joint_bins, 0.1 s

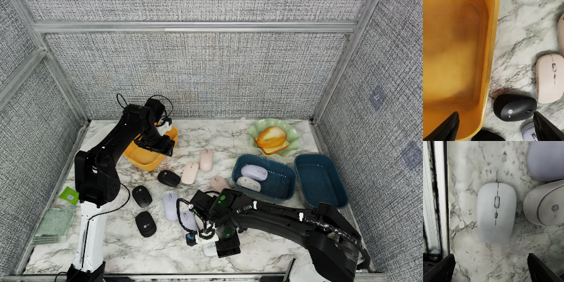R joints 59 88 60 -64 -1 -43, 127 -93 82, -2 -2 -100, 98 20 -2, 79. L joints -17 135 127 -73 5 5, 468 151 105, 13 -12 -98, -37 -92 7, 85. Camera -124 -49 880, 64 -1 -77, -1 -100 0

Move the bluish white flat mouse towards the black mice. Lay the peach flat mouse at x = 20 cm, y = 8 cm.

128 128 129 127 128 129 220 117 137 143 119 125 115 236
